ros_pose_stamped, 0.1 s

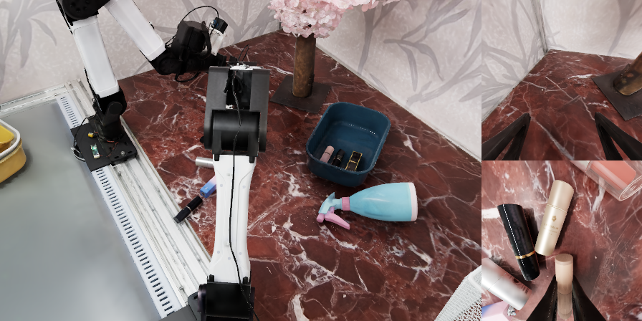R 252 79 14, -1 18 -98, 100 5 0, 19. L 379 353 90, 86 30 -40, 32 -95 -3, 93. Camera -127 -553 738, 36 59 -72, 85 -52 0
right_pose: {position: {x: 0.2519, y: 0.0786, z: 0.0138}, orientation: {x: -0.685, y: -0.723, z: -0.062, w: 0.067}}
right_gripper: {position: 0.0194}
left_pose: {position: {x: 0.3789, y: 0.3526, z: 0.0897}, orientation: {x: -0.827, y: -0.129, z: -0.538, w: 0.099}}
left_gripper: {position: 0.0926}

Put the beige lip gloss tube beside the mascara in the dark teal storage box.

right_pose: {position: {x: 0.2613, y: 0.0633, z: 0.0456}, orientation: {x: -0.695, y: -0.715, z: -0.050, w: 0.057}}
right_gripper: {position: 0.0000}
left_pose: {position: {x: 0.3789, y: 0.3528, z: 0.0900}, orientation: {x: -0.827, y: -0.129, z: -0.538, w: 0.099}}
